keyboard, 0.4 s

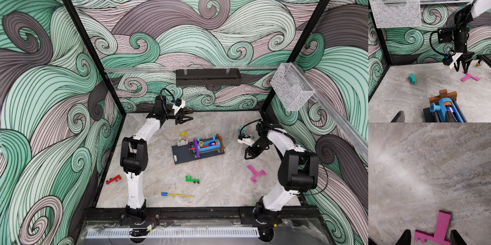R 359 811 407, -26 96 -6, 75 24 62, 40. L 26 622 567, 100 7 -3, -3 5 -100, 43. Camera 905, -2 77 64, 100 2 0

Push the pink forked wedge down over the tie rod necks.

R> d18 f10 s22 k4 e2 l10 L> a2 f1 x1
